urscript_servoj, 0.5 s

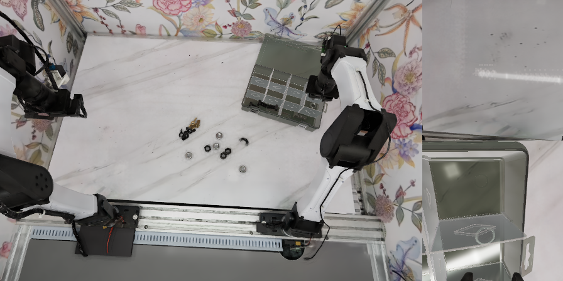R joints -8 128 111 -67 15 8, 445 -410 82, 5 -26 -96, -30 -93 24, 30. L joints 19 98 96 -89 0 14, 280 403 198, -1 0 -100, 10 -100 0, 95. Camera 30 -35 792, 31 1 -95, 5 -100 0
servoj([-0.1327, 2.2294, 1.9336, -1.1732, 0.2616, 0.1341]) # right
rq_move(175) # right
servoj([0.3392, 1.7076, 1.6838, -1.5604, -0.0010, 0.2406]) # left
rq_move(0) # left

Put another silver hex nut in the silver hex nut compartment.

servoj([0.0428, 2.0516, 1.7835, -1.2465, 0.1979, 0.2577]) # right
rq_move(147) # right
